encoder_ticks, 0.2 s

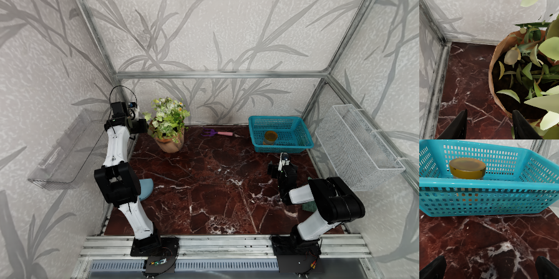R joints 6 94 18 55 19 -1, 375 -323 74, 91 -24 -34, -20 -97 13, 94. L joints 17 110 108 -46 15 7, 507 415 241, 70 -6 -72, 2 -99 10, 47. Camera -126 64 882, 64 0 -76, -1 -100 -1
2116,3116,2248,2672,2267,2034,94,2245,3300,3274,1529,2218,2132,47

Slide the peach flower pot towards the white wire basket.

2116,3116,2248,2672,2267,2034,94,2233,3343,3286,1566,2208,2122,46
